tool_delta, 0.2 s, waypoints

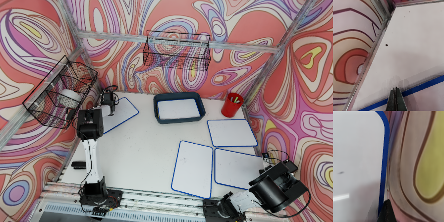R 600 873 248, 46 85 25, 89 -45 -9, 0. L -427 861 733, -50 61 61, 86 40 31, 0. Camera 881, 2 78 63, 100 -3 0

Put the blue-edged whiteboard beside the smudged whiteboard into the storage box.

R502491497500500499500 L491512495495496502500
